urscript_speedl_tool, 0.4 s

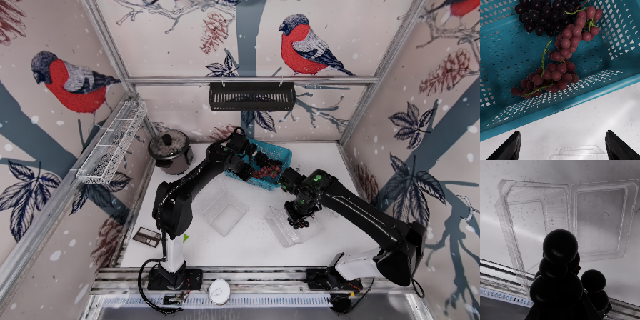R 209 704 306, 1 100 5, 92 -3 38, 25. L 16 709 524, 32 88 35, 74 0 -68, 74. Camera 880, 0 77 64, 100 0 0

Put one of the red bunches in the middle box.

speedl(in_tool([0.009, -0.001, -0.003, -0.01, 0.01, -0.01]), a=5) # right
rq_move(203) # right
speedl(in_tool([0.073, -0.064, 0.128, -0.33, 0.18, 0.74]), a=5) # left
rq_move(14) # left
